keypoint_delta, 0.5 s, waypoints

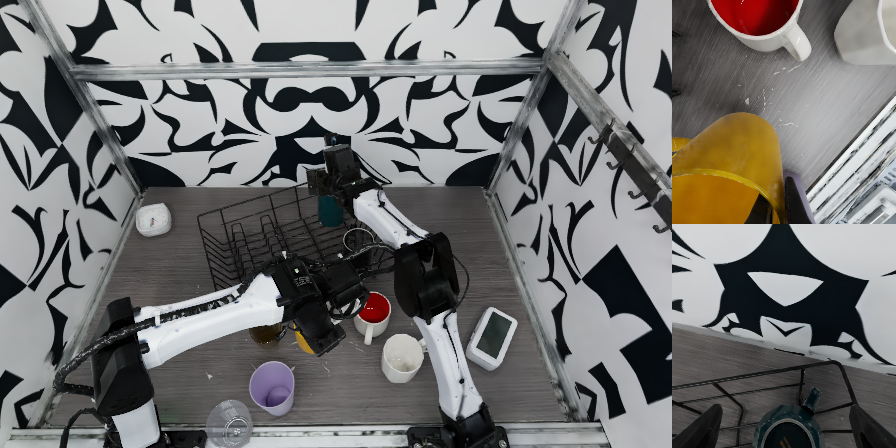R -17 704 741, -23 53 82, 96 2 26, 95. L -22 737 299, 15 98 9, 57 -1 -82, 7. Camera 889, 0 78 63, 100 0 0

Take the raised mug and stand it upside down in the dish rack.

R552453446456481459449542479 L448434496577468521585474510
